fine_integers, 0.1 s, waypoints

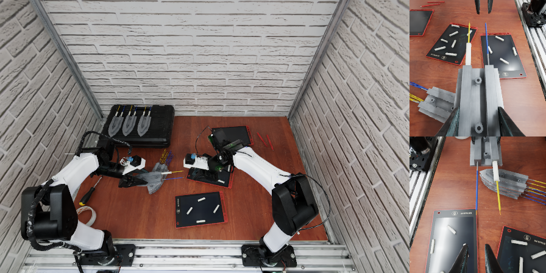R 258 -26 169, -8 70 -71, 100 8 -4, 17. L 256 184 155, 5 -81 -58, -100 -7 1, 42. Camera -134 -58 910, 63 0 -78, 0 -100 1
25804,-2570,16852,-16827,-18054,-6523,1749,25646,18401,15535,17204,-15872,8739,4180

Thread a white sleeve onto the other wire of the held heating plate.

23300,-3579,15762,-16969,-18178,-6709,1816,25603,18402,15475,17182,-15858,8657,0
